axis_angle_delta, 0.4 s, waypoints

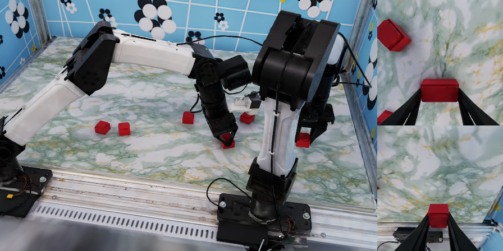R 199 -391 78, 0 0 -100, 0 -100 0, 30. L 241 -194 25, 12 -26 -96, -91 -40 0, 62. Camera -537 -229 687, 76 13 -63, 17 -98 0

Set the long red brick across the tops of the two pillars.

right position: 0.7 1.9 0.7; rotation: -0.23 -0.76 -0.61 0.3; gripper: 0.0
left position: -0.4 2.0 4.3; rotation: -0.02 0.00 -1.00 5.1; gripper: 2.1
